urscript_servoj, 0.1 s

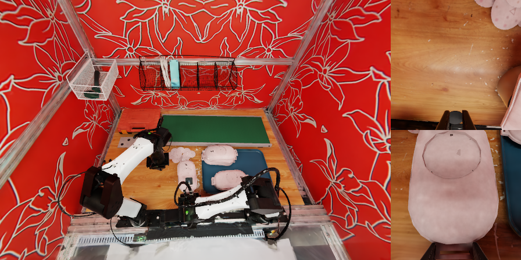R joints 94 115 77 -52 44 91, 91 68 59, 69 6 -72, 7 -100 -2, 37. L joints -24 81 62 -71 0 -29, 209 210 111, -1 0 -100, 9 -100 0, 16. Camera -150 61 856, 63 -4 -78, -3 -100 2
servoj([1.6461, 2.0055, 1.3452, -0.9026, 0.7712, 1.5887]) # right
rq_move(151) # right
servoj([-0.4176, 1.4200, 1.0802, -1.2440, 0.0010, -0.5079]) # left
rq_move(211) # left

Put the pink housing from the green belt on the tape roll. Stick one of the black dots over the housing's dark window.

servoj([1.6430, 2.0083, 1.3488, -0.9137, 0.7684, 1.5886]) # right
rq_move(178) # right
servoj([-0.4133, 1.4221, 1.0821, -1.2415, 0.0074, -0.5057]) # left
rq_move(224) # left
